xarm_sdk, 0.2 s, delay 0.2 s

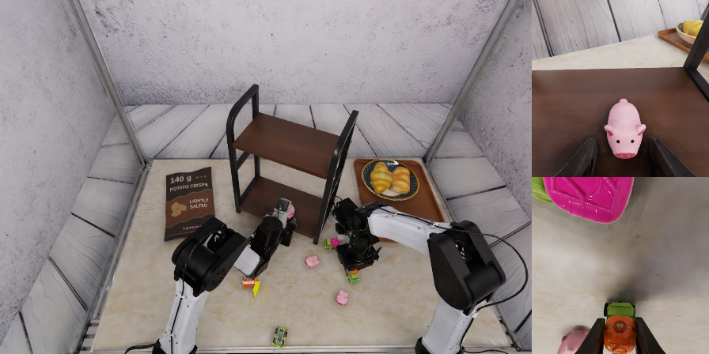R 263 -173 33, -8 -2 -100, 24 -97 0, 25. L 431 17 53, 85 -42 -33, -45 -90 0, 47. Camera -147 86 893, 67 0 -74, -1 -100 0
right.set_servo_cartesian([263.2, -172.6, 32.9, -179.9, 4.9, 13.7])
right.set_gripper_position(247)
left.set_servo_cartesian([430.8, 17.4, 53.5, 179.3, -70.8, -25.8])
left.set_gripper_position(459)

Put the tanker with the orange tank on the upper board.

right.set_servo_cartesian([260.6, -174.4, 35.8, -179.9, 5.5, 13.8])
right.set_gripper_position(128)
left.set_servo_cartesian([388.4, 25.8, 74.2, 190.2, -68.8, -33.9])
left.set_gripper_position(463)
